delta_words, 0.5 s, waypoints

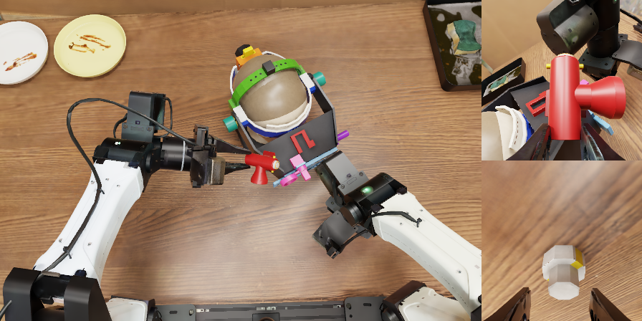R 213 838 179, 18 97 19, -73 0 68, 40. L -14 667 234, 97 24 0, -12 47 -87, 22. Camera 888, -3 94 33, 100 3 0

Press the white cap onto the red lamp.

R right 3 down 14 away 2 tipaway 0 open 1 L left 1 down 1 away 1 tipaway 1 close 22
